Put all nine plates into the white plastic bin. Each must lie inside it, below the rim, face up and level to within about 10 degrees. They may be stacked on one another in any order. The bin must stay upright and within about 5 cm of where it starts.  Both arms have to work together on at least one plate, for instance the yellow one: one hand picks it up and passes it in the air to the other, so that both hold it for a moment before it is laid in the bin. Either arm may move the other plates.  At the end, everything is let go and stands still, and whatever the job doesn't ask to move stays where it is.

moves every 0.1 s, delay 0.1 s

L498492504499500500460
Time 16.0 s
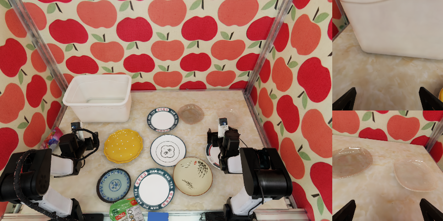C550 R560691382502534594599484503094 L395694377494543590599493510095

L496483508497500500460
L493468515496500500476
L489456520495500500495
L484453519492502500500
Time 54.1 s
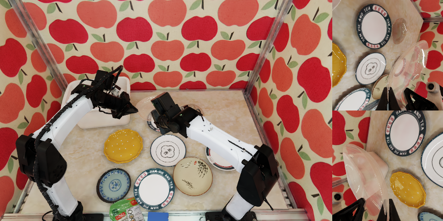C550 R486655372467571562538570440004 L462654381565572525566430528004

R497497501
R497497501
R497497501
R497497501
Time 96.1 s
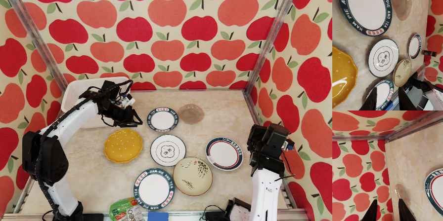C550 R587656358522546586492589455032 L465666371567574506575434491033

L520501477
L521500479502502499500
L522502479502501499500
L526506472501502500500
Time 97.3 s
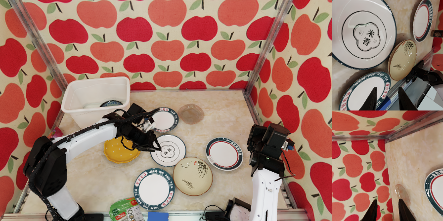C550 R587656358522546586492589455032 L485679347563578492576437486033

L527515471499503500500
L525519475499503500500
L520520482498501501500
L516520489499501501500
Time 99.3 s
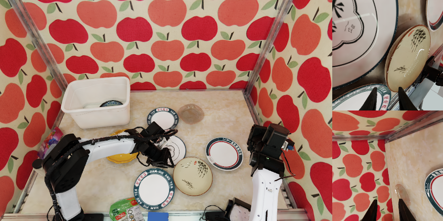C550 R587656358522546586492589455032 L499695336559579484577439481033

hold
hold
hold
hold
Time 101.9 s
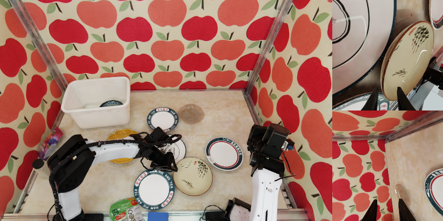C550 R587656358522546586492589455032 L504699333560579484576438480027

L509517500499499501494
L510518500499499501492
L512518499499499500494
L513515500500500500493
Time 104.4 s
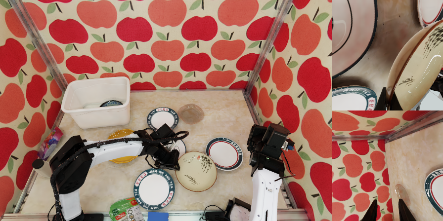C550 R587656358522546586492589455032 L508692332557581485579441482007

L503497500
hold
hold
L499503500
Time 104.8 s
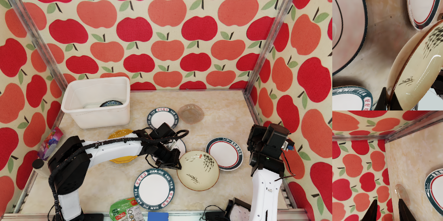C550 R587656358522546586492589455032 L509690332560579484576438481007

L498503500
L498503500
L498503500
L498503500
L498503499
L498503499
L498503499
L498503500
L499502500
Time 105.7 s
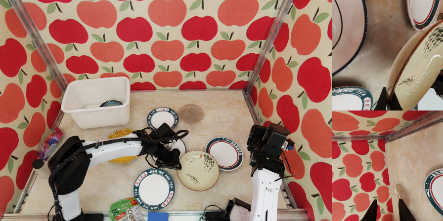C550 R587656358522546586492589455032 L509690332560579484576438481007

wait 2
L492496506500498500495
L485492511500496499495
L476486517500495499495
L470479524500493498495
L474481520500495498495
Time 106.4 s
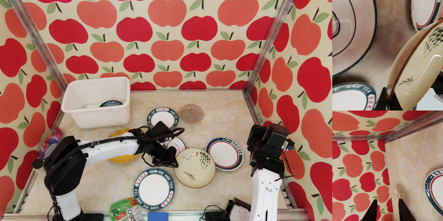C550 R587656358522546586492589455032 L505688335561578487577438485007

L473483517500496498495
L471485514499497499495
L467485515499496499495
L475488510
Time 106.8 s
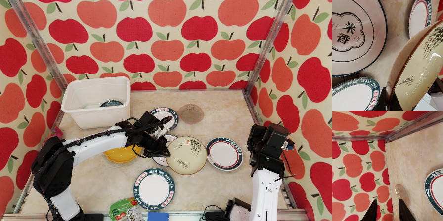C550 R587656358522546586492589455032 L496682343564576494576436492007

L474487512500497499495
L473486513499497499495
L469484515499497499495
L475486511499498499495
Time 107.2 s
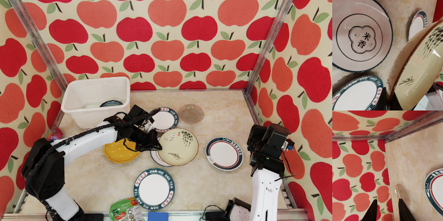C550 R587656358522546586492589455032 L487677349565576499576435497007

L476484514500498498495
L476480515500498497495
L473475519501497496495
L480476516501498497495
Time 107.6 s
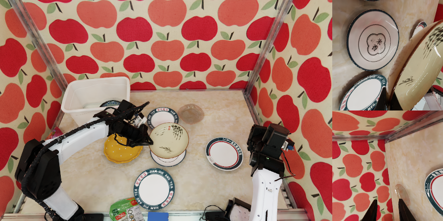C550 R587656358522546586492589455032 L477675354566575502575434503007

L479474517502498496495
L478475516501498496495
L473474517501497496495
L479478514501498497495
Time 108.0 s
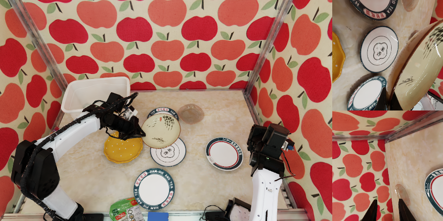C550 R587656358522546586492589455032 L467669362567574509573432509007

L479478515501498497495
L478478515501498496495
L474477519500497496495
L479483515500498496495
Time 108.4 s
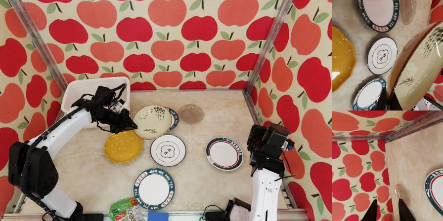C550 R587656358522546586492589455032 L460664368568572514571431511007

L479487517499498497495
L479492517498498497495
L475491522497497496495
L480493517497498496495
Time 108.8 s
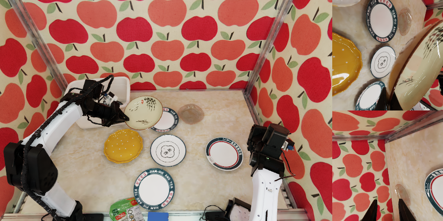C550 R587656358522546586492589455032 L451659374568570521569429514007

L479493519497498497495
L479494519497498496495
L475492523497497496495
L481495517498499496495
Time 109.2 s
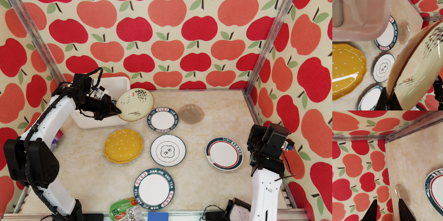C550 R587656358522546586492589455032 L441655383567569527566428519007

L478497518497498497495
L478499519497498496495
L474498524497496496495
L481500518497498496495
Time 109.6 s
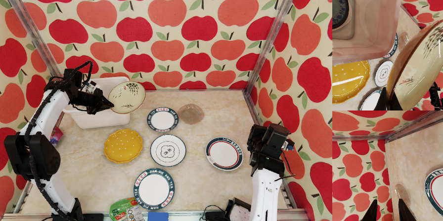C550 R587656358522546586492589455032 L433653389566568532565427522007

L478501518497497496495
L478502519497497496495
L473502524497496496495
L480504518497498497495
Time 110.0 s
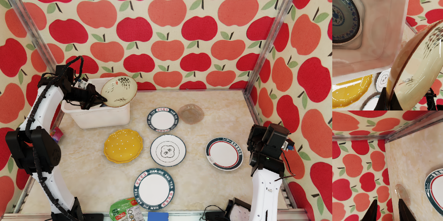C550 R587656358522546586492589455032 L424652396564567537562426527007

L478506518497497497495
L478508518496497497495
L478508519496497497495
L475512520496497498495
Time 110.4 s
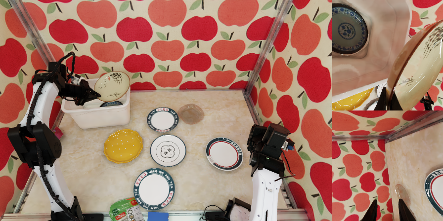C550 R587656358522546586492589455032 L415652403562567541560426530007

L472516519495496498495
L474518517495497499495
L477520514496498499495
L484519508495499500495
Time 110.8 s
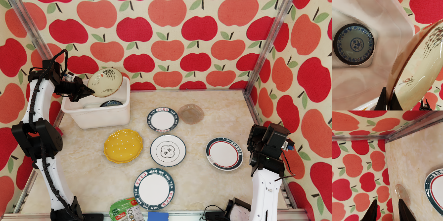C550 R587656358522546586492589455032 L405654410559567545558426534007

L488517505496500500495
L493520504497504501495
L495526504498507503495
L495540505499510505495
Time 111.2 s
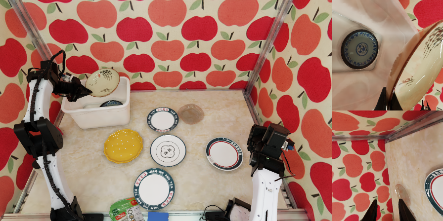C550 R587656358522546586492589455032 L401657413558568545559427535007

L495551505499513507495
L496543502498510506495
L495548503497510507495
L496551502496509508495
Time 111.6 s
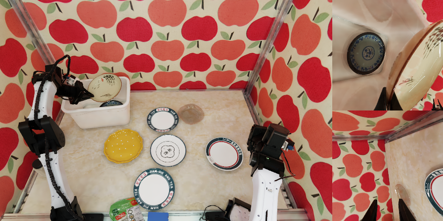C550 R587656358522546586492589455032 L401666414558570541565430528007

L497551502496509507495
L498555501494507507495
L499554499492505507495
L500551498492503506495
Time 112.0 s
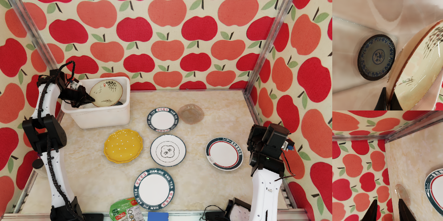C550 R587656358522546586492589455032 L399676416555575537571435525007

L502546498491502506495
L503541497491501505495
L503537497492500504495
L502534495492500503495
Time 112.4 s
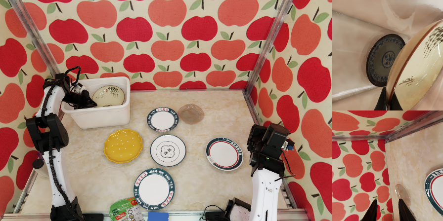C550 R587656358522546586492589455032 L399685417551579534576440526007

L502531494491499502495
L501526494492499502495
L502527494491498501495
L503530493490498501495
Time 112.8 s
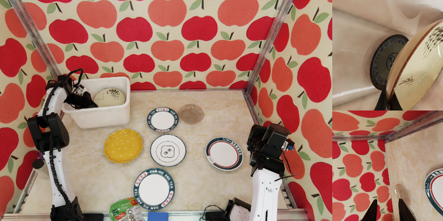C550 R587656358522546586492589455032 L398688417549581533577442528007

L504530492490498501495
L504528492490499501495
L503526492491499500495
L502522492492499500495
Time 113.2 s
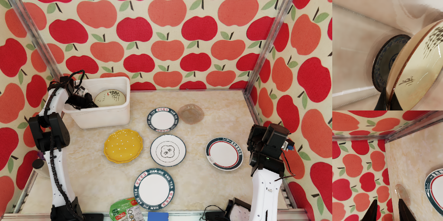C550 R587656358522546586492589455032 L399691417547582532577444530007

L502520493492499500495
L502520492492500500495
L502518492493500500495
L502516493493500500495
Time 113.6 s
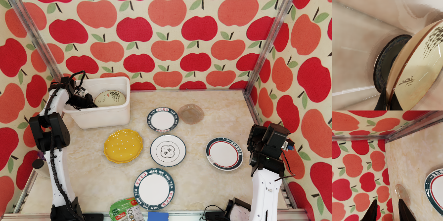C550 R587656358522546586492589455032 L399693417547583530577445532007

L502510494495500500495
L502505496497500499495
hold
L500497500
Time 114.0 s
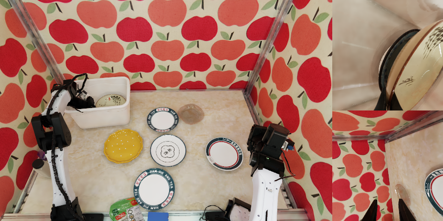C550 R587656358522546586492589455032 L399697415547584526577446534007

L500497500
L500497501
L500497501
L500497501
L500497501
L500497501
L500498501
L500497501
L501497501
L501498501
L501498501
L501498501
L501498501
L501498501
L500498501
L501502500499499501495
L501507500498498502495
L500507500498498502495
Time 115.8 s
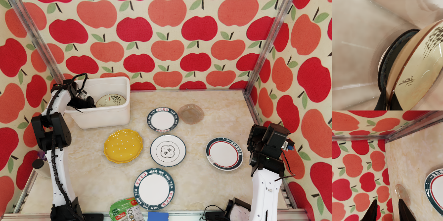C550 R587656358522546586492589455032 L400696415548584526576446535007

L500507499
L500507499498499502514
L499507498498500502509
L499508498498500502506
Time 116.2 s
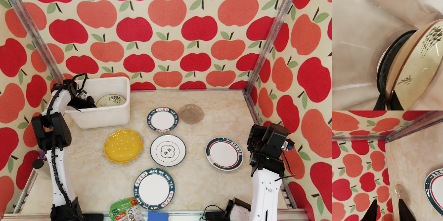C550 R587656358522546586492589455032 L400696416548583527575445536013

L498509497498500503500
L498509497498500503500
L498509497498500503500
L498509496497500503500
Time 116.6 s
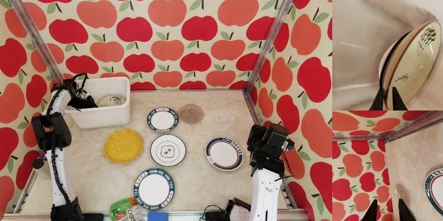C550 R587656358522546586492589455032 L400696416548583528575445535015

L499510498499501502511
L500510500501503501511
L501508500501502501506
L499506500
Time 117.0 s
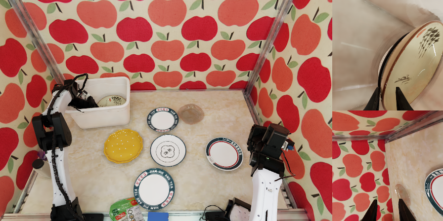C550 R587656358522546586492589455032 L400697416547584528576445535026

L496499496
L493491494
L488474491
L484457489
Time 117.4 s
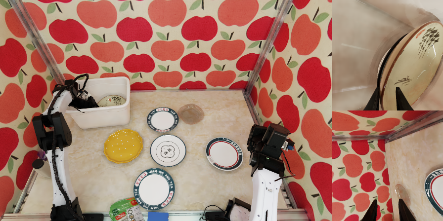C550 R587656358522546586492589455032 L401697416547584528577445534026

L486462491
L490477491
L496496489496502499500
L498501489496502499500
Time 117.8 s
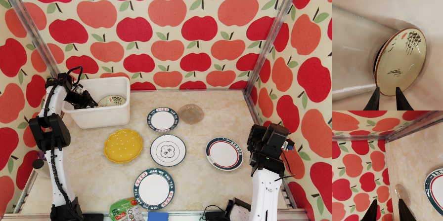C550 R587656358522546586492589455032 L398686416546583530578446532026

L498500493497501499500
L497502495
L497502496
L496503498
